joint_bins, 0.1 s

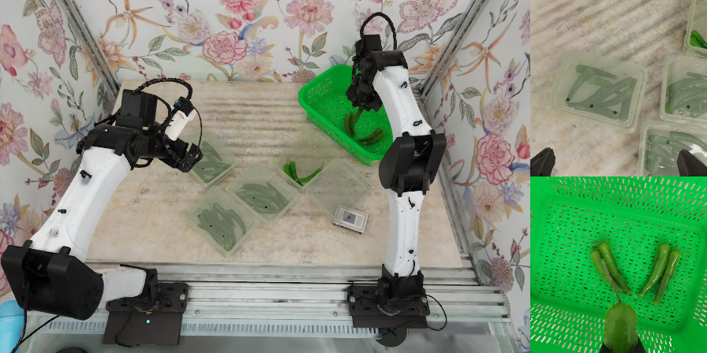R joints 6 135 138 -73 13 39, 530 -280 166, 36 -18 -91, -57 -82 -6, 11. L joints -9 74 69 -51 15 19, 318 211 230, 51 -33 -80, -55 -84 -1, 90. Camera -148 13 885, 51 0 -86, 1 -100 1

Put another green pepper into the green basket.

125 132 126 133 128 125 29 128 128 128 128 128 128 245
